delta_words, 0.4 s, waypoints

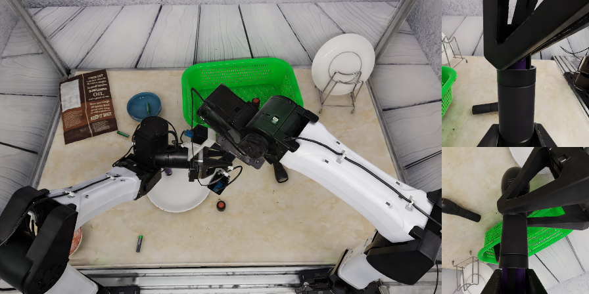R 40 546 317, -6 87 49, -83 -32 46, 21. L 7 611 311, 99 15 2, 3 -5 -100, 27. Camera 800, -1 87 49, 100 1 0

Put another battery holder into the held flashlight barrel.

R right 0 tipaway 0 open 18 L right 0 tipaway 0 close 27
